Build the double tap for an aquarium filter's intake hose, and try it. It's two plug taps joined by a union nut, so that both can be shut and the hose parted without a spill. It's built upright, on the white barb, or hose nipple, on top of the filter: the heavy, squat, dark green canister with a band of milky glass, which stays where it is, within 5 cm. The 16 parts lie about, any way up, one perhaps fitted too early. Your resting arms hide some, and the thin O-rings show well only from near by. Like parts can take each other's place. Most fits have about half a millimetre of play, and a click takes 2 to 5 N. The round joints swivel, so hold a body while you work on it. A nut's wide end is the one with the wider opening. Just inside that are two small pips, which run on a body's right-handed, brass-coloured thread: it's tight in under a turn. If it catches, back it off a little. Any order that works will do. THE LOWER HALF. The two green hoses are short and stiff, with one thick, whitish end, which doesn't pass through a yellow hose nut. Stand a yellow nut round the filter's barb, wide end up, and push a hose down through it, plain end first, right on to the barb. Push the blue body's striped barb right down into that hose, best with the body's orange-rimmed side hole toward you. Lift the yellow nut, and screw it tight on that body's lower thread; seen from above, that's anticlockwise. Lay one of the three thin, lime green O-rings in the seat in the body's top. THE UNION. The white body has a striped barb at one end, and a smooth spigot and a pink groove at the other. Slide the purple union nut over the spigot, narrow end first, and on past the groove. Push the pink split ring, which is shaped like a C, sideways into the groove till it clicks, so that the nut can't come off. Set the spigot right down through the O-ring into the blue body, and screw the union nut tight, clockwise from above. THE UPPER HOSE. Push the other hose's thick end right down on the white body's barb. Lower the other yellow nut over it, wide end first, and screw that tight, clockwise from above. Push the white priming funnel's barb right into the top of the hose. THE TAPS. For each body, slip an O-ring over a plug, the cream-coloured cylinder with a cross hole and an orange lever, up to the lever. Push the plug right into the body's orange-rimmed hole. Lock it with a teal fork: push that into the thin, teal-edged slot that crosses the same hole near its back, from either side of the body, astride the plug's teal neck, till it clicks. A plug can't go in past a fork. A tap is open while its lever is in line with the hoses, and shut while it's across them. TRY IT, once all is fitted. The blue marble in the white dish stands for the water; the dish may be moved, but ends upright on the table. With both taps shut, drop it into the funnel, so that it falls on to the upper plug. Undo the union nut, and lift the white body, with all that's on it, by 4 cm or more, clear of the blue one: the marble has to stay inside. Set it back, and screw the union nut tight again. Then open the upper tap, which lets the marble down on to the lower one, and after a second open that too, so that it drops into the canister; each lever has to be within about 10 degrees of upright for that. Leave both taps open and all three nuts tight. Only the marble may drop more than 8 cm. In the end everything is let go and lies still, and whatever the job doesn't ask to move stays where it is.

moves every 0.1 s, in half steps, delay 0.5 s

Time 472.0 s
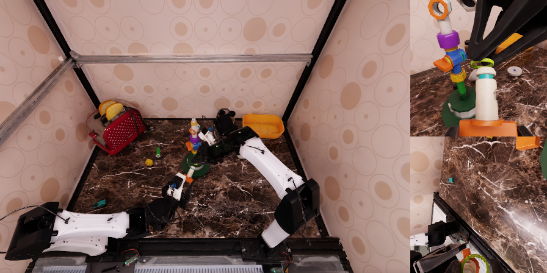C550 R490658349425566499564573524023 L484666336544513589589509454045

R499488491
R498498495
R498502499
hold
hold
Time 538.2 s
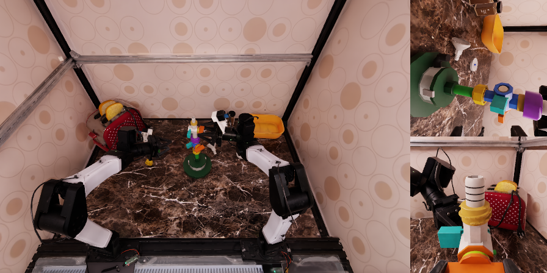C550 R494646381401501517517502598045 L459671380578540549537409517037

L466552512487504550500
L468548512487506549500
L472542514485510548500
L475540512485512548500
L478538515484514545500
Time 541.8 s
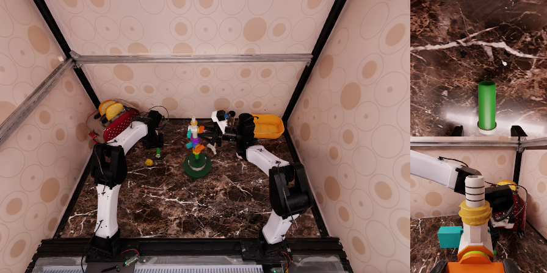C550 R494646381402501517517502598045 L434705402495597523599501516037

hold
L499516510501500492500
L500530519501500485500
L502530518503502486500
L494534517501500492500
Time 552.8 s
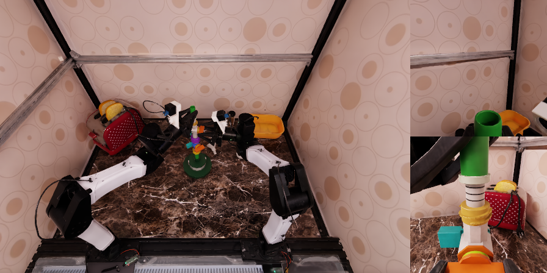C550 R494646381402501518518502598046 L490620384562475575576497436019

L499506502
L499506502
L499506502
L499506502
L499506502
L499504502
L499504502
L499504502
L501510503495500502490
L501514503495500502490
L501518503
L501524503
L503530503495500502490
L503534503492500504490
L503532503493500502490
L502524505
L502524505495500502490
L502526505
L502520505
L503520503
L505518504
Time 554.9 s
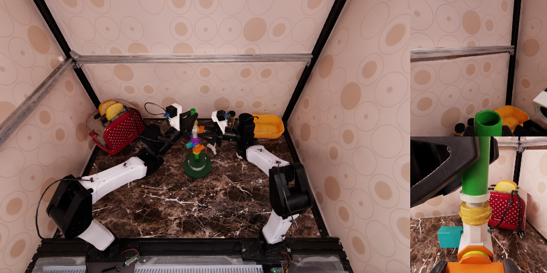C550 R494646381402501517517502598046 L490623384562478575576497436019

L504520506
L502520505
L502520505
L502518505
L502518505495500502490
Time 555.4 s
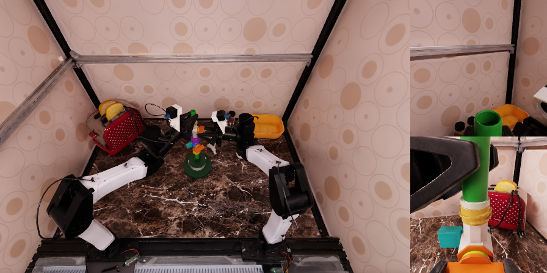C550 R494646381402501517517502598046 L490624384562478575576496435019

L502518505495500502490
L503518503494500504490
L503518503494500504490
L503518503494500504490
L502516505494500504490
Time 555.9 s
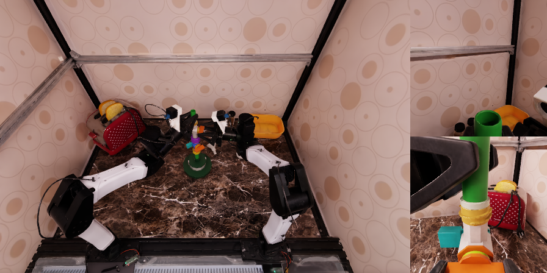C550 R494646381402501518518502598046 L490624384562477575576497435019

L503516503495500502490
L501514503
L501512503
L501512503
L503512503
L501512503
L501512503
L501512503
L501512503
L501512503
L502512501
L502512501
L502504501499500502490
L500498500502500501490
L500498500502500501515
L500498500502500501515
L500494500502500501511
L493432489519500488500
L490416486520500486500
L490416486520500486500
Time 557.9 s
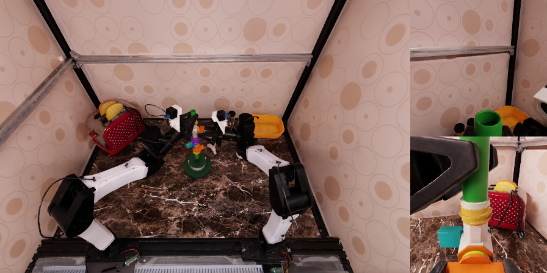C550 R494646381402501518518502598046 L490625385562477575576496435020

L489418488520500486500
L490420486520500486500
L481424476520500486500
L472436465519500488500
L460458456514500490522
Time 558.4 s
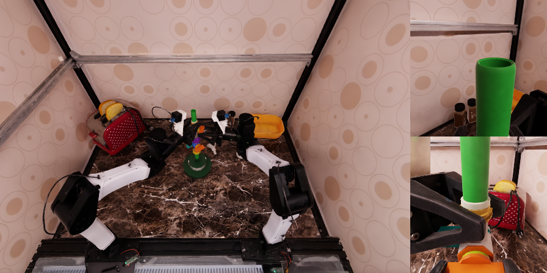C550 R494646381402501518518502598046 L491636386563489577577496436032

L457492453506500494522
L455528453493496502512
L450546455485494507500
L443554450476492513500
L441560450471492515500
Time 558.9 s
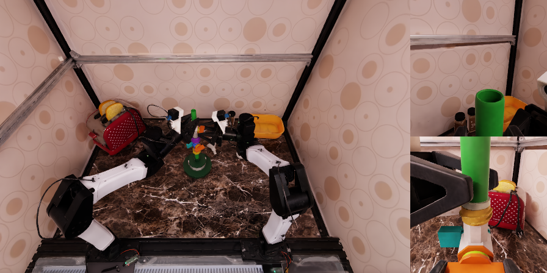C550 R494646381402501518518502598046 L489626383563481576576496436042

L453558465474494514500
L452570466471494515500
L451584466466494518500
L448588461466494520500
L444580455466494520500
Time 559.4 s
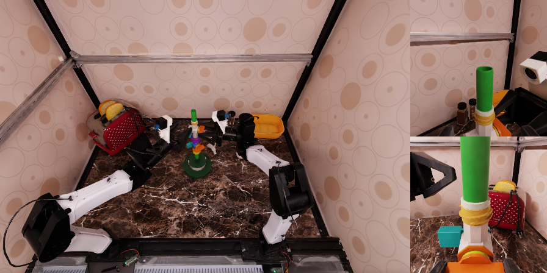C550 R494646381402501518518502598046 L480629372562487577577495437054

L442580454466494520500
L438590453461494520500
L458580468469496517500
L458582468466496518500
L453586465464496519500
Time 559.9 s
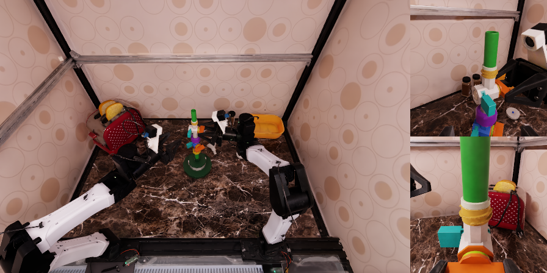C550 R494646381402501518518502598046 L470635363561502579579493439054

L448582461464496517500
L442580459464496519500
L442586461460498522500
L455578472466500520500
L455574478464500519500
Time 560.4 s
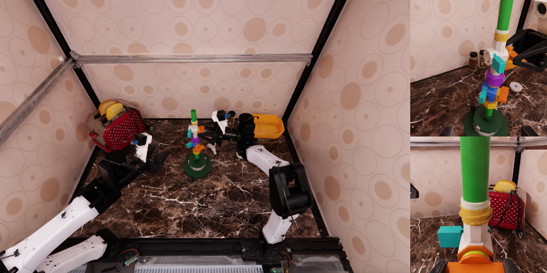C550 R494646381402501518518502598046 L460643355556520580582491444054

L452568481466500520500
L443568495465496522500
L444572504464494524500
L465556503473498518500
L470562513471500517500
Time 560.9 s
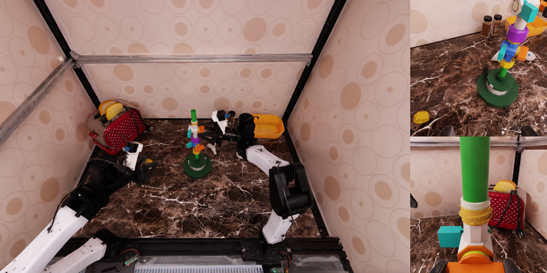C550 R494646381402501518518502598046 L447654348548541577587489451054

L469564521469498517500
L475546523476498513500
L475546529478498514500
L472556537475496517500
L470548538480494516500
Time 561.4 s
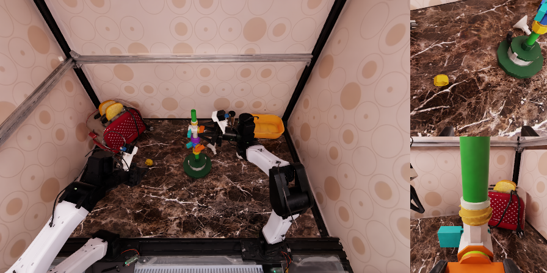C550 R494646381402501518518502598046 L436666348537562569591491460054

L471554547477492517500
L470558549474490519500
L474548544478492515500
L475554546476492515500
L477558549473492516500
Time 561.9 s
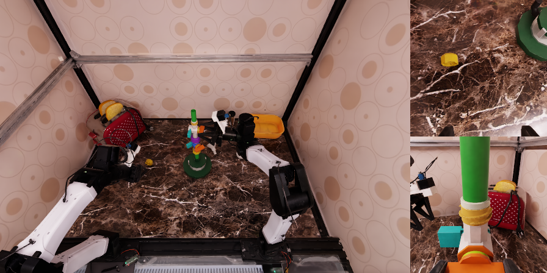C550 R494646381402501518518502598046 L430676354528577557594492465054

L481548542478494514500
L481554542478494514500
L482554540476492513500
L486540535482494510500
L488544534482494510500
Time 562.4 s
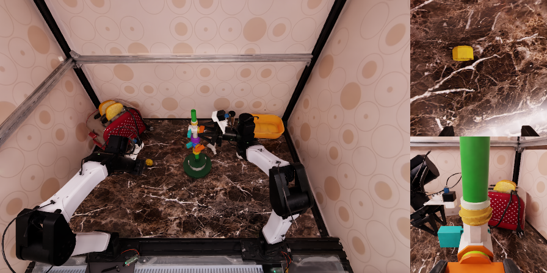C550 R494646381402501518518502598046 L427686363518588545596495471054

L491540526482494509500
L492536529485496507500
L496538524487496506500
L498536516488498504500
L499534515490498503500
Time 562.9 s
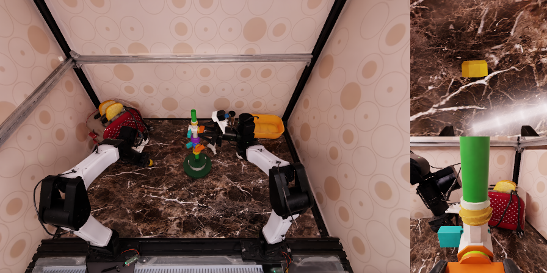C550 R494646381402501518518502598046 L426694373511593534597498474054

L501532515490498503500
L499528508490498503500
L500528506493498502500
L499532504493498502500
L499536504493498502500
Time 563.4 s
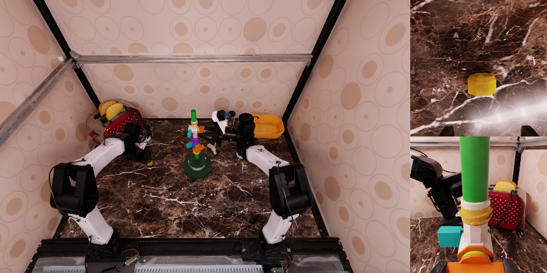C550 R494646381402501518518502598046 L425698379508595530597500475054

L499538504493498502500
L499532504493498502500
L499526504
L499522504
L499520504
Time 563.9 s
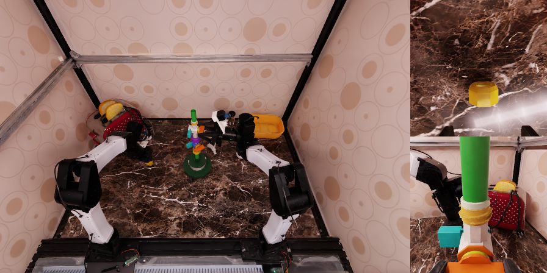C550 R494646381402501518518502598046 L426699381508596529597500476054

L499520502
L499520502
L498518499
L499510502
hold
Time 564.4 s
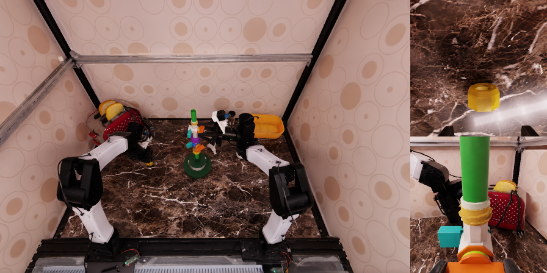C550 R494646381402501518518502598046 L426701381507596527597499476054

hold
hold
hold
L502516511504500499500
L504528520506500500500
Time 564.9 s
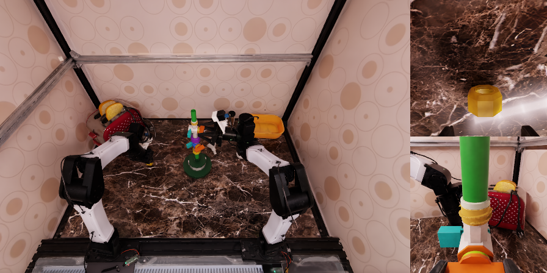C550 R494646381402501518518502598046 L425704381507597525597500476054

L502530518506500500500
L502536507
L501538498
L502540494496500501500
L501540492
L501536490494500500500
L500532487
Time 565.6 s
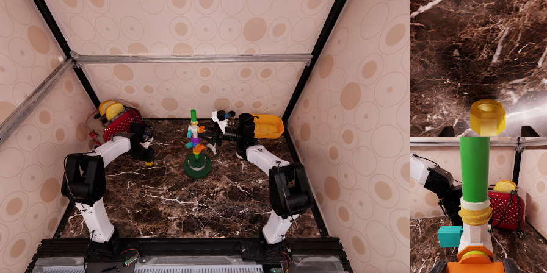C550 R494646381402501518518502598046 L426706385507596529597500477054

L501532485494500500500
L502534484493502502500
L502530484493502502500
L502524484493502502500
L500518483494500500500
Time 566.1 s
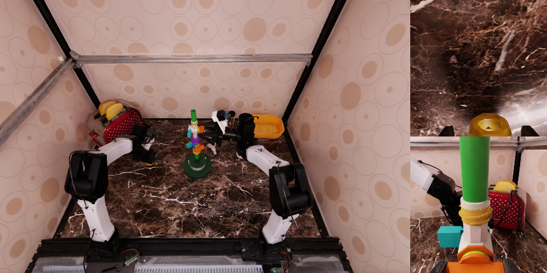C550 R494646381402501518518502598046 L426711387506595529597500477054

L500516483
L500516483
L500516483
L501512485
L501508492
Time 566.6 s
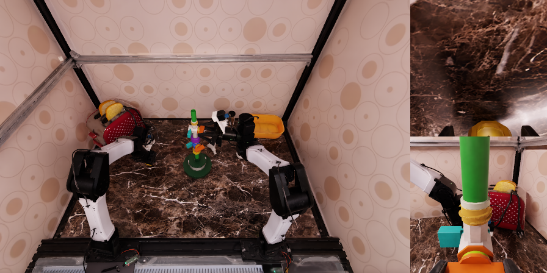C550 R494646381402501518518502598046 L426713387506596528597501477054

L501504496
L501502496
L501502496
hold
hold
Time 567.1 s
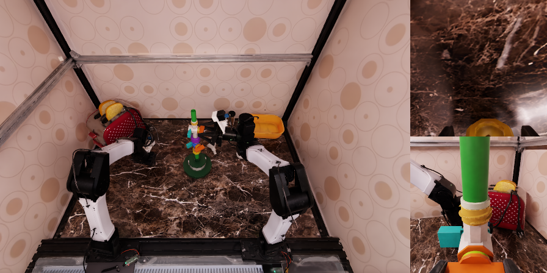C550 R494646381402501518518502598046 L426715385506596526597500477054

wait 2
L500500500500500500472
L500500500500500500472
L500500500500500500485
L500500500500502500492
L500500500500502500492
L500500500500500500492
hold
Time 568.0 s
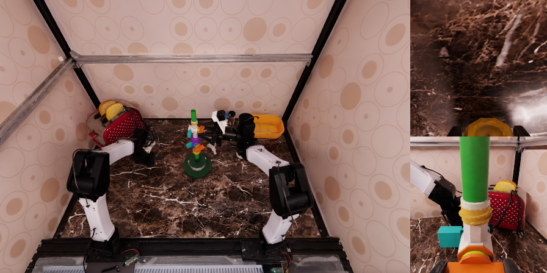C550 R494646381402501518518502598046 L426715385506596526597500477039

hold
R506500496503500503490 L498486493497502501490
R512500491506500506490 L498474487493502502490
R512502491506500506490 L499450496499502497490
R509502493505500504490 L503428510507502492490
R506500496 L505406529520502486490
R503500497 L510388539529504478490
R505500498 L511376548536504475490
R505500498 L513372553540504471490
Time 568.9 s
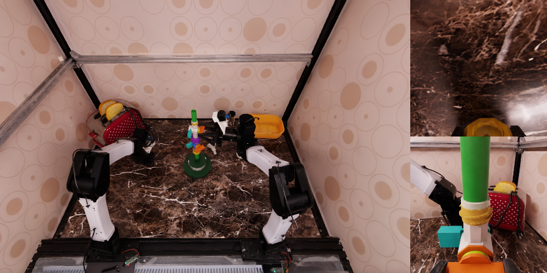C550 R495646381402500518518501598046 L426715383506597524597500477036

R503500497 L519370555540504470490
L524368557543506468490
L521384550537504473490
L524378547538506471490
L527372545540506470490
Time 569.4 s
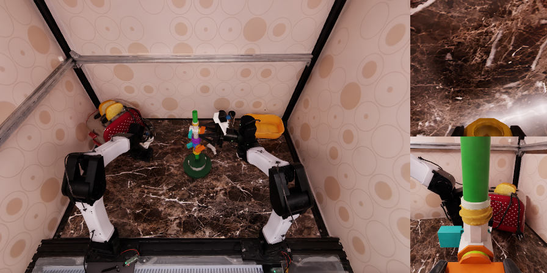C550 R495646380402498517517500598046 L427705386513594530597494476036

L525370545540506471490
L527358543542506470490
L529350544545508469490
L529354540545508469490
L532350535545510469490
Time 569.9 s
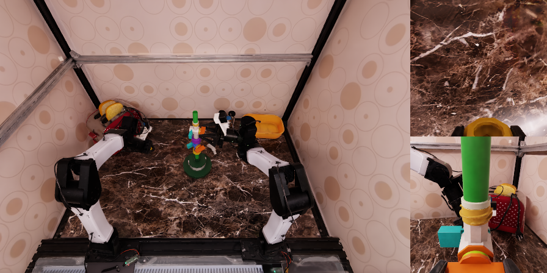C550 R496646380402498517517499598046 L431692392528586542595483472036

L536346532545512469490
L534346529545512469490
L538342524547514470490
L543340517547516468490
L542342513547516470490
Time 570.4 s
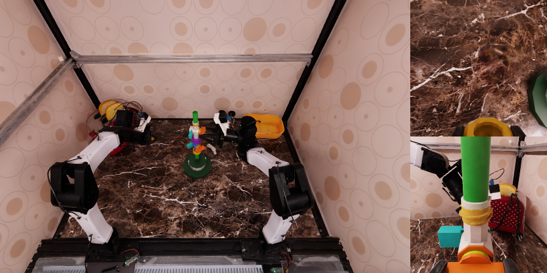C550 R496646380402498517517499598046 L436678398541574553590474466036

L544338509548518470490
L547334504548520470490
L539356499542516477490
L535362495541516478490
L540358489542518477490
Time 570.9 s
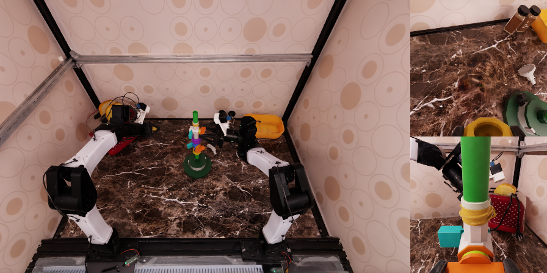C550 R496646380402498517517499598046 L442664402555557561584465457036

L548346485547522474490
L539360484543518479490
L534364482543516481490
L536358476545518480490
L547346470548522477490
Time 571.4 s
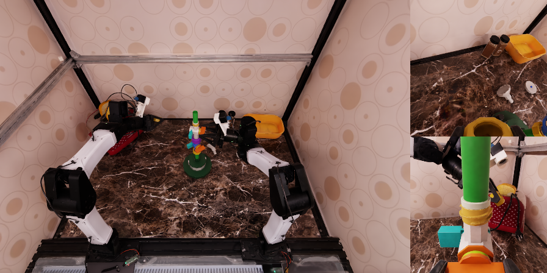C550 R496646380402498517517499598046 L448651404566541563575461447036

L538362469543520481490
L530370468540518482490
L535366461545520482490
L546356454550524477490
L546362453547524480490
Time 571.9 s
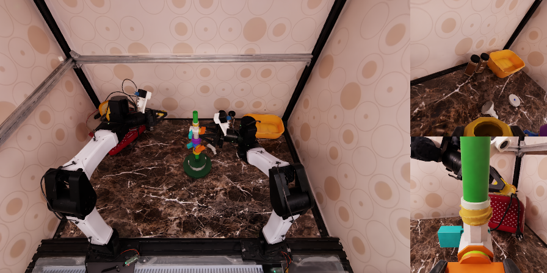C550 R496646380402498517517500598046 L456639404575524561565461435036

L549366445550526479490
L551370439550526477490
L540384446547522480490
L544396441545524482490
L545410439545526482490
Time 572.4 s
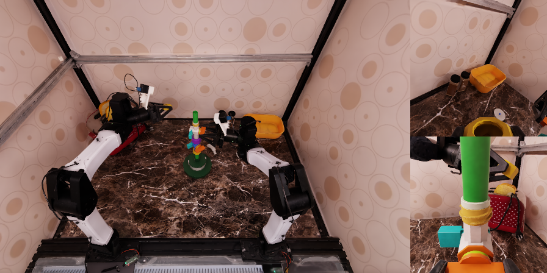C550 R496646380402498517517500598046 L464630401582510556555464425036

L550422437544528484490
L554436436541528485490
L551456446539526486490
L547468451534524487490
L543476456534520488490
